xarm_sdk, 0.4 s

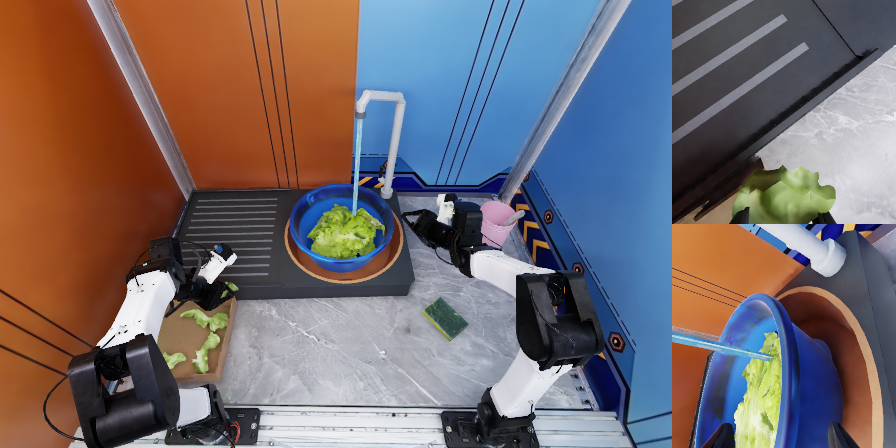R 479 -170 169, 73 58 -37, 5 -58 -82, 51. L 280 319 120, 38 -37 -85, -57 -82 10, 32. Camera -121 31 860, 65 1 -76, 1 -100 0
right.set_servo_cartesian([479.3, -170.4, 168.8, -114.1, -26.6, -40.3])
right.set_gripper_position(463)
left.set_servo_cartesian([279.8, 319.2, 119.6, 173.1, -31.3, -31.2])
left.set_gripper_position(288)

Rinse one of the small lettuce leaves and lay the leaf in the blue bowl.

right.set_servo_cartesian([479.2, -170.4, 168.6, -114.1, -26.6, -40.3])
right.set_gripper_position(467)
left.set_servo_cartesian([324.4, 281.4, 141.8, 171.8, -32.8, -29.8])
left.set_gripper_position(269)
